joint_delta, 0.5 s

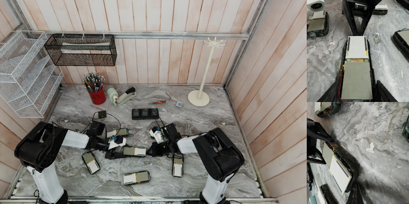R joints 28 101 39 3 -38 22, 253 -54 13, 6 74 -67, 31 -65 -69, 0. L joints -20 108 41 3 57 61, 262 67 17, -5 -86 -50, -100 6 0, 57. Camera -120 -73 870, 64 -1 -77, -1 -100 0

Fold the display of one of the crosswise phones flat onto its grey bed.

R515487528481499516500 L501501497507499497489
